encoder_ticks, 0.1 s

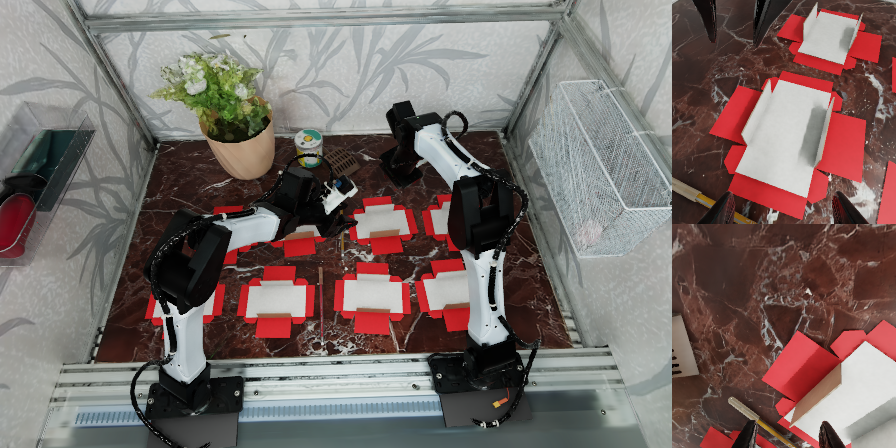R joints 12 128 115 -62 -6 72, 479 -183 102, 21 14 -97, -83 -50 -25, 34. L joints -33 116 71 7 31 21, 387 -56 98, 27 -79 -55, -94 -34 3, 54. Camera -154 3 903, 54 -3 -84, -8 -100 -2
2181,3508,3353,1338,1983,2866,34,1672,3370,2857,2124,2396,2286,54

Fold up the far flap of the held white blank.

2168,3489,3341,1303,2022,2589,48,1719,3261,2804,2003,2431,2355,74
